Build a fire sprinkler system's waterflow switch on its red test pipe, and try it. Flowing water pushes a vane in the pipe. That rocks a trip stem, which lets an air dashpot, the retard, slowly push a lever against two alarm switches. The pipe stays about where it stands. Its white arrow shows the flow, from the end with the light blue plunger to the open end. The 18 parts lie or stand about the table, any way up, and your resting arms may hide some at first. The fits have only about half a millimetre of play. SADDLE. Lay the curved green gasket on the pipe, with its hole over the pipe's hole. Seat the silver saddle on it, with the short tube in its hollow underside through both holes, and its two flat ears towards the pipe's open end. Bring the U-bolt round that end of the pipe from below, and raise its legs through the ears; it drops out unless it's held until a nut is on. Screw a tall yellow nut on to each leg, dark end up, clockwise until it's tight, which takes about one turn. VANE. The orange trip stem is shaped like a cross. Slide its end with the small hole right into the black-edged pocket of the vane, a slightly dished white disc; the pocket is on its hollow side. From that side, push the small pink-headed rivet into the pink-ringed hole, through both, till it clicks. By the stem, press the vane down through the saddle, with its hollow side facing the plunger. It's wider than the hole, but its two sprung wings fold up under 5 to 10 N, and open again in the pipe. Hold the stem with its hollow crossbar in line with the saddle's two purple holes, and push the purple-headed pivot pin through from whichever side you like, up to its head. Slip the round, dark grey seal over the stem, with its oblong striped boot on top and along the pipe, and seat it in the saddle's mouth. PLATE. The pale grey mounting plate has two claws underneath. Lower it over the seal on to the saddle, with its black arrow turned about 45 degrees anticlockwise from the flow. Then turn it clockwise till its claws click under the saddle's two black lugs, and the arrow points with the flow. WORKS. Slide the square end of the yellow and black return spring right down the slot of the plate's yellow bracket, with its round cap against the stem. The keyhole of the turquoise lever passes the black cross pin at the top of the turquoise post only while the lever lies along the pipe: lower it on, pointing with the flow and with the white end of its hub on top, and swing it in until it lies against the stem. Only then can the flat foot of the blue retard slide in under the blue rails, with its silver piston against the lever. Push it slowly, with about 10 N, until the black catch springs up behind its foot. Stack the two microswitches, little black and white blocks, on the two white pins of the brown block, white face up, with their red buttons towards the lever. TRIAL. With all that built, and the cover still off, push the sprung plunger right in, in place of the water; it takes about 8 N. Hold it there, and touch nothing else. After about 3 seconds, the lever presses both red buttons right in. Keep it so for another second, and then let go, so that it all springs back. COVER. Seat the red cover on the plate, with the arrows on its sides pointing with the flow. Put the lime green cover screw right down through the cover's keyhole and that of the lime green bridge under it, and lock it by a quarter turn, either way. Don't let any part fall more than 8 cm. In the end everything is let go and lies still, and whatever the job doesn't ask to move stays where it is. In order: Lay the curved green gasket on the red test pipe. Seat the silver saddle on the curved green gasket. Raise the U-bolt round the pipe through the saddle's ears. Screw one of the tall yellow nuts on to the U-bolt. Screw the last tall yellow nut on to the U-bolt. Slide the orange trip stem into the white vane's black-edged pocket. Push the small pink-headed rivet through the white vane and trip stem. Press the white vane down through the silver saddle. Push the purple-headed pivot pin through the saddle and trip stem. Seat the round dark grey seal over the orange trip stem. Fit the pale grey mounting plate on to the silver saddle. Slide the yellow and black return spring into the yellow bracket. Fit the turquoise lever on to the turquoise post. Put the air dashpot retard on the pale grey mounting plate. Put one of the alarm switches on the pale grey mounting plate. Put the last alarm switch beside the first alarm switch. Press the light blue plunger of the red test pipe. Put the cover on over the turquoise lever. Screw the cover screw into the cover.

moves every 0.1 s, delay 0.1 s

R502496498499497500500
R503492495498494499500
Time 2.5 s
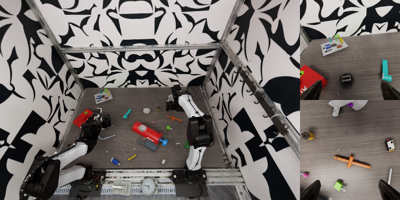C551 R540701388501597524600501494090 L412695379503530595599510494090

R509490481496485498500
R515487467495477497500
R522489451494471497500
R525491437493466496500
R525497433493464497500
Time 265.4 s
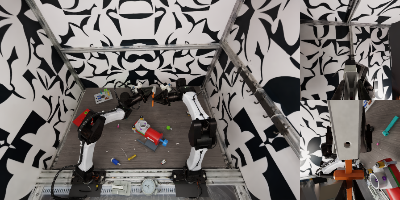C551 R500660379403526499526597503007 L502658404586474543475404491019

R500502502 L501501495
R500502502 L501501495
R500502502 L500501495
R500502502 L501501495
R500502502 L501501495
R500502503 L500501496
R500502503 L500501496
R500502503 L500501496
R500502502 L501501496
R500502503 L500502495498500501490
R500502503 L500502495497499502490
R500502502 L500502495496499502490
R500502503 L500502495495498503490
R500501503 L500502495494498503490
R500501503 L500502495493498503490
R500501504 L500501496494498503490
R500501504 L499501496494498503490
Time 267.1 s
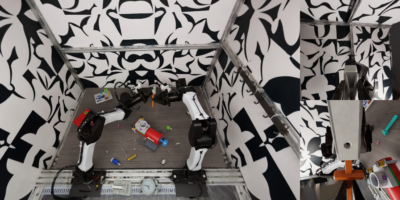C551 R500660378403526499526597502007 L503659404587475543476403492019

R500501504 L499501496495498503490
R500500504 L499501496495498502490
R500500504 L499501497495498502490
R500500504 L499500497495498502490
R500500504503501499494 L499500497495498502490
R499500504503501499494 L499500497495498502490
R499500504 L499500498495498502490
R499500504 L498500498496498502490
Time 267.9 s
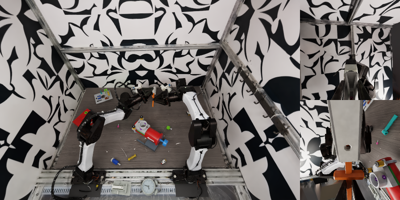C551 R500661379403526499526597502007 L503659403587476543476403493019

R499500504 L498500498496498502490
R499500504503500500494 L498499498496498502490
R499500504503500500494 L499499498497498501490
R499500504503500500494 L499499498497498501490
R499500504503500500494 L499499498497498501490
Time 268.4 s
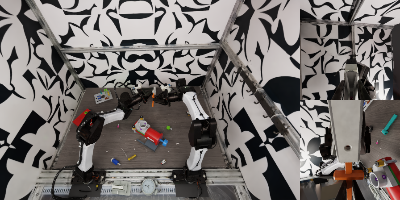C551 R500661378404526499526596501007 L503659403587477544477403495019

R499499504504500500494 L498499498497498501490
R499499504504500500494 L497499501497498501490
R499499504504500500494 L496498504497498501490
R499499504504500500494 L497498505497498501490
R499499505504500500494 L497498506497498501490
R499499504504500500494 L497498506497498501540
R499499504504500500494 L497498505497498501540
R499499503503500500494 L496498507497497501540
R497495497501498503494 L485506523494490501514
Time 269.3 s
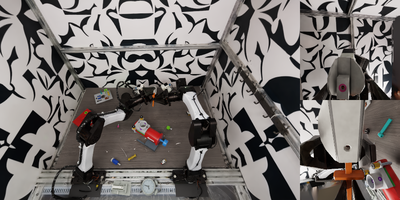C551 R501662380404529502529596502007 L507656397590475536476403493059

R496494496501498503494 L482510528492489501508
R496495495500498503494 L485513526492490502500
R496495494499498503494 L487514524492491502500
R497496493498498503494 L489514521492492502500
R498497493498498502494 L491512517494492501500
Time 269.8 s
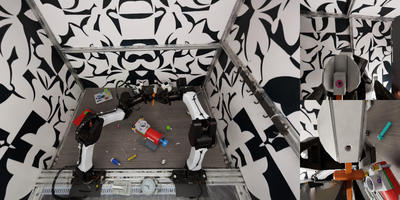C551 R501662382404529504529595505007 L505656399589476538477403493070

R499496493498498502494 L490510510496494500500
R499496494498498502494 L489509501498497500500
R499496495 L485510495
R499496497 L483509491
R500497499 L485505489
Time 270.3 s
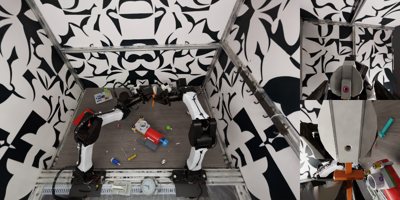C551 R501662380404528502528596501007 L500659402587480545478402497070

R500497500 L489504488
R500496501503500501494 L493505488
R500496501 L496507489
R500497502 L496508490
R500498501 L495508489
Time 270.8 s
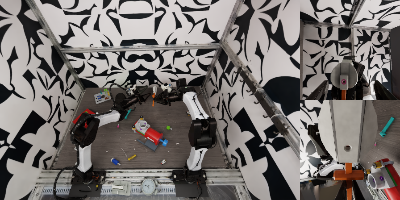C551 R501662380404527501527596502007 L495659401585478547477403496070

R500498500 L495508488500503501500
L496507488500503501500
L499506489501504501500
R500499498 L501507491501504500500
R500499498 L502509492501504501500
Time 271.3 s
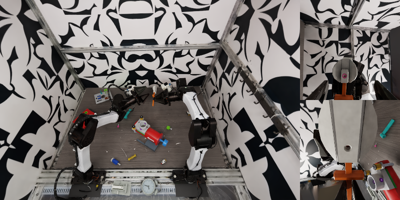C551 R501661381404527502527596503007 L493658400585478548477403496070

R500498498 L503510492500504501500
L503511492500504501500
L503511492500504501500
L503509494500503501500
L503506496
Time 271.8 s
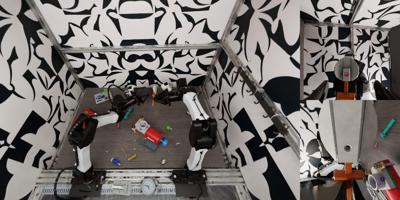C551 R501661380404527502527596503007 L493659399586478546477403496070

L502505498
L502505499
L502505500
L502504501
L501504501
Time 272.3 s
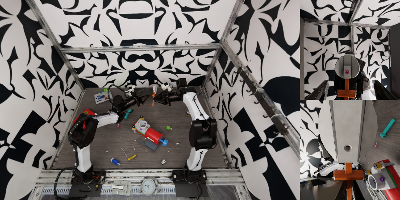C551 R501661380404527502527596503007 L493660398586478545477403495070

L501504501
L501504501
L501504502
L500504502
L500504502
L500504502
L501504501
L501504501
L501503501
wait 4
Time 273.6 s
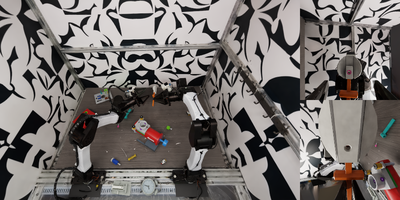C551 R501661380404527502527596503007 L493661398587478545478403496070

R499500499504498499494 L497502497501497503500
R498500498508496499494 L493505494501494505500
R493499494518493499494 L479516486502487512500
R489498491528490500494 L465517479505480517500
R484499484537487500494 L454515472510477523488
R481499478544485501494 L449514472513475527488
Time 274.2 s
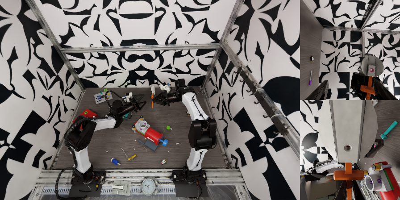C551 R499662378404527499527595518007 L486674394583493555492400499067

R478497475550484503494 L447524474513476532487
R477496475553484504494 L447535476511477536493
R476497477554484505494 L446542477509479539490
R475497478554485506494 L446544476508480542493
R474498478554486507494 L446545475507483545490
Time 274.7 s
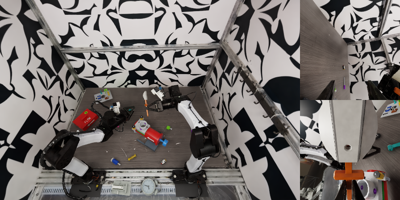C551 R489664365404526491514573567007 L465688382565516575533406492047

R474499478554486508494 L445545475506485547493
R474498480555488509494 L445545476505488549495
R473499482555489510494 L446546476503489551500
R474499482555490511494 L449544478502492552500
R473498483555490512494 L451542479501494552500
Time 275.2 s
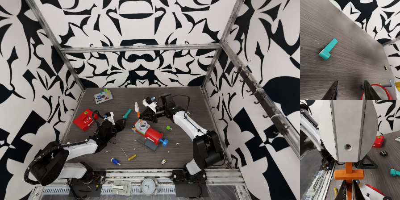C551 R478667352404523484490525596007 L446707371537542583579439496038

R475497485555491514494 L455535484500495549500
R475497485554491515494 L461529488499496547500
R479496489551493516494 L472518494499497537500
R482494492548494516494 L479514497499498530500
R488492499539497514494 L485504500500498519500
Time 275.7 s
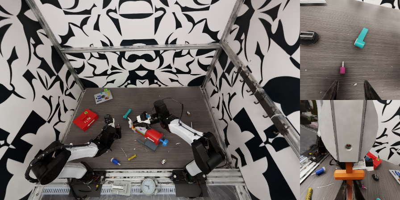C551 R469669342404518478473467590007 L433720365509556582599487498038

R492492504531499511494 L491497502502498511500
R496494507521501507494 L495494503502498506500
R497497508513502504494 L497493503502498503500
R498499507507503502494 L498493503502499502500
R498500507504503501494 L498493503
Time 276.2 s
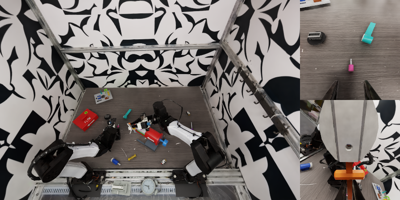C551 R467667341403514478474439575007 L430722365502557582600499499038

R498501507502503501494 L499494503
R498501507502503500494 L499494502
R498502506501503500494 L500495502
R498503505 L500496501
R498502504 L501497501
